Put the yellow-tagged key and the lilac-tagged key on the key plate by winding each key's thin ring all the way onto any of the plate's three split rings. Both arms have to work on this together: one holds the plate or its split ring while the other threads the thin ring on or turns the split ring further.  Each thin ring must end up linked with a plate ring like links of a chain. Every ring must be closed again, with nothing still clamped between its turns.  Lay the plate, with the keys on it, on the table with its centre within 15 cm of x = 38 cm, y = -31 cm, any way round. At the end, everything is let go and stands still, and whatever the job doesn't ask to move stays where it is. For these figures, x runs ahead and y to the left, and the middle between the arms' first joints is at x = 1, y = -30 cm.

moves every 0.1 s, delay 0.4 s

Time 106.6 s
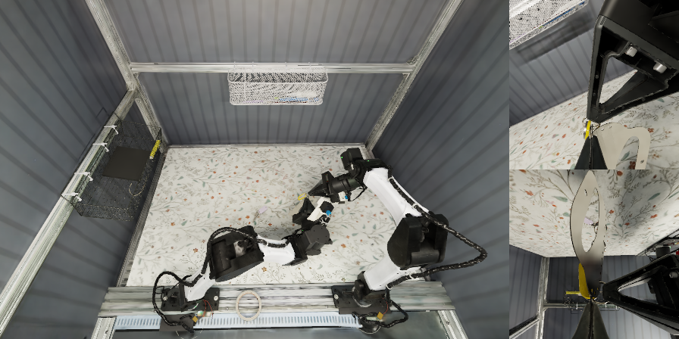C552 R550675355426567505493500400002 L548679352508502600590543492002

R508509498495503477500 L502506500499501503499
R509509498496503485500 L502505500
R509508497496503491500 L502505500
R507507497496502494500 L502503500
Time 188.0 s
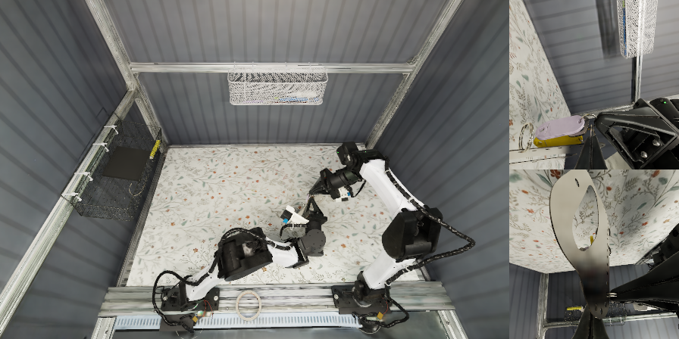C552 R551675356431572499491490401002 L552678351512493599519402491001

L502499502
L502499502
L502499503
L502498503
L502498503
L502498502
L502498503
L502498503
L502498502
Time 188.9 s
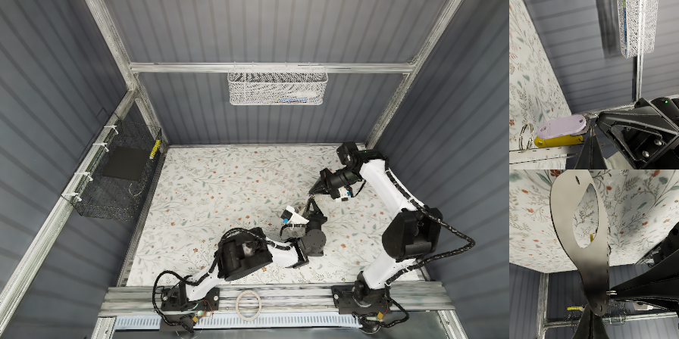C552 R551675356430572499492490401002 L552678351512493599520402491001

L501497502
L500498502
hold
hold
hold
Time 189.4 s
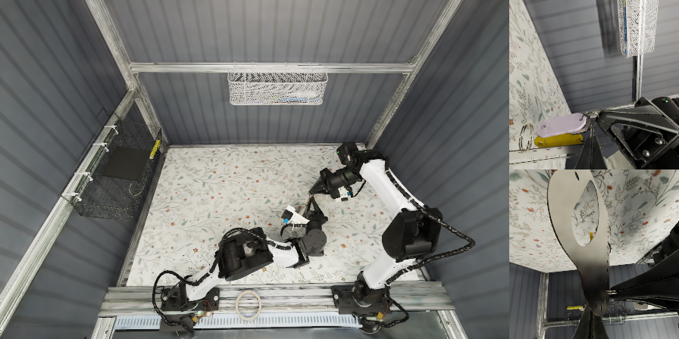C552 R551675356430572499492491401002 L553678351512493599519402491001

hold
L499499502
L499500503
L498500503
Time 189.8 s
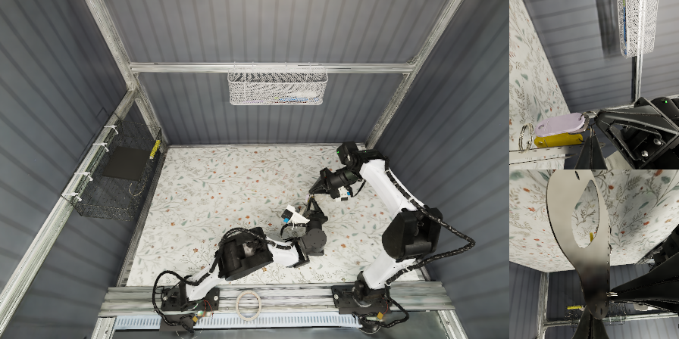C552 R551675356430572500492491401002 L553678351512493599518402490001

R500501498 L498501503
R500501498 L498503502500500501499
R500501498 L498504502500500502499
R501501498 L497507502499499505499
R501501498 L496509502499499507499
R500501498 L495512501498499508499
R500501497 L494514501497499510499
R500501497 L493517501495498513499
R501500498 L492518500494498515499
L492513500495498512499
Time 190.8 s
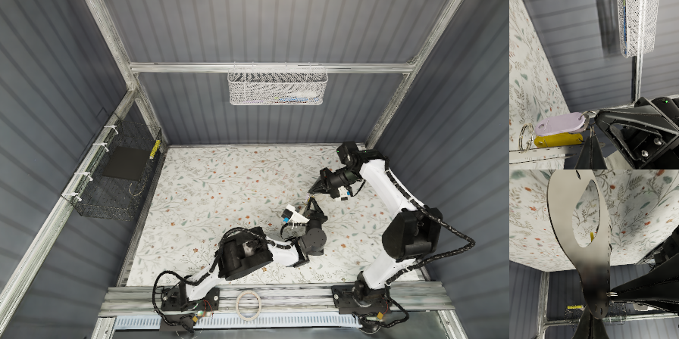C552 R551675357430572500492492401002 L553678352512493599519402490001

R499498498 L491512500496497510499
R499497498 L491511500497497509499
R499497498 L491511500497497508499
R499497499 L491511500497497508499
